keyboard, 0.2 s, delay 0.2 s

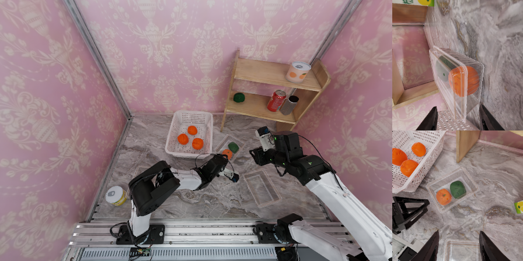R 275 569 345, -21 72 66, 95 -1 31, 51. L 151 717 377, 55 48 68, -31 88 -36, 52. Camera 798, 0 77 63, 100 0 0

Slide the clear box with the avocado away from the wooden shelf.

R> x1 L> d1 w1 x2
